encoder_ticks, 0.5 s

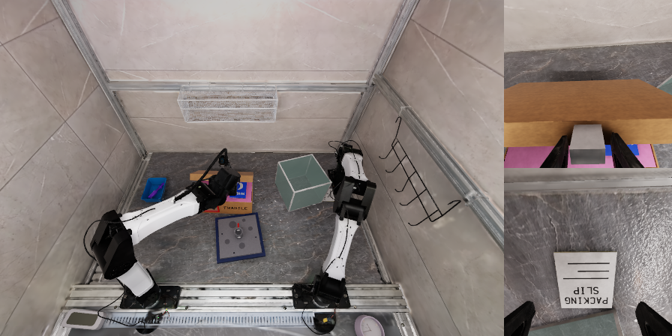R joints -18 138 121 -71 5 73, 452 -468 61, 1 -9 -100, -100 3 -1, 94. L joints -46 96 76 -26 -35 -28, 379 49 224, 81 -3 -59, -4 -100 -1, 39. Camera -131 -48 905, 65 -1 -76, 0 -100 1
1849,3613,3427,1236,2104,2881,94,1529,3135,2917,1756,1650,1724,39

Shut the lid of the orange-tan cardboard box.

1849,3613,3427,1236,2104,2881,95,1532,3137,2925,1761,1650,1730,38
